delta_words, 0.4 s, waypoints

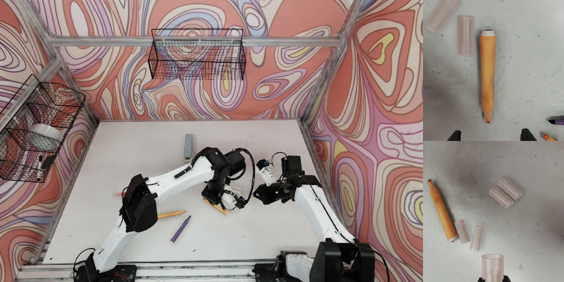R 170 766 371, -51 81 29, 82 35 46, 14. L 15 789 366, -1 100 -1, -53 -2 -85, 42. Camera 878, 0 77 63, 100 0 0

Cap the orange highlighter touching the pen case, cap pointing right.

R close 14 L right 14 down 19 away 5 tipaway 1 cw 1 tipright 2 open 1
